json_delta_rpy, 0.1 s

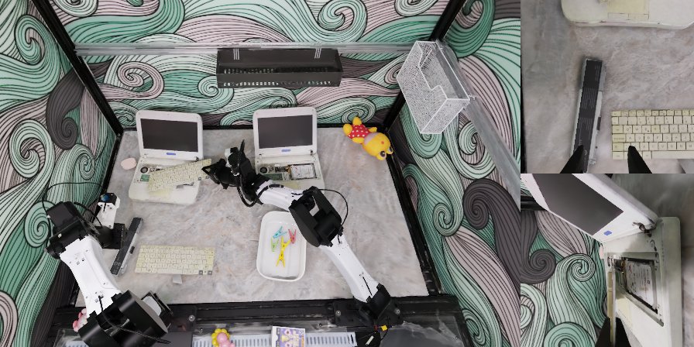R 475 198 94, 45 84 -31, -10 -30 -95, 2. L 220 423 158, 47 -4 -88, -8 -100 0, 33. Camera -111 33 987, 53 -3 -84, -3 -100 1

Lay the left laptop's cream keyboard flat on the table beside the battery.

{"right": {"position": {"x": 0.5, "y": 0.1, "z": -1.0}, "rotation": {"roll": 0.1, "pitch": 0.1, "yaw": 0.0}, "grip": 0.00}, "left": {"grip": 0.37}}
